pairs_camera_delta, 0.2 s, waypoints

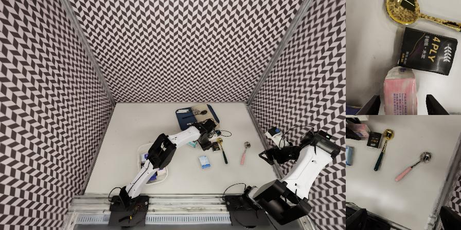R 468 181 690, -19 22 96, 92 -29 25, 89. L 218 196 939, 36 50 79, 36 71 -60, 55. Camera 885, -1 -63 -77

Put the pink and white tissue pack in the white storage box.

R: position x=-1 y=+0 z=-1 rotation rx=-0.2 ry=+0.0 rz=+0.3 | L: position x=-1 y=-1 z=+0 rotation rx=+0.4 ry=+0.4 rz=+0.0 grip=-1
